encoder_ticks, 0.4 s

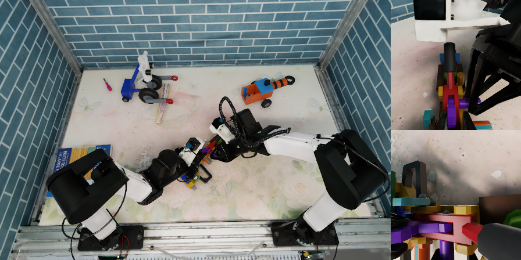R joints 32 97 49 -13 -30 6, 265 -38 44, 9 64 -76, 58 -65 -48, 24. L joints -48 97 19 58 2 1, 259 9 74, 61 -72 -33, -76 -65 0, 16. Camera -100 31 833, 51 0 -86, -2 -100 -1
2412,3153,2604,1901,1708,2113,24,1504,3149,2270,2711,2069,2055,16

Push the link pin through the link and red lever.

2392,3115,2603,1849,1689,2096,24,1503,3076,2257,2657,2057,2052,16
